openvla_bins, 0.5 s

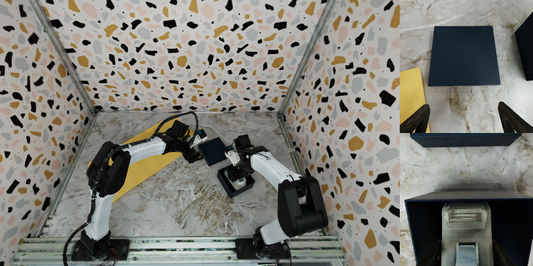R 160 189 900, -14 47 87, 90 -31 31, 54. L -12 88 969, 60 25 76, 44 69 -58, 83. Camera 875, 2 -64 -77

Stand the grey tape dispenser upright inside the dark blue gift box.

128 136 136 133 126 130 111 128 128 128 128 128 128 228
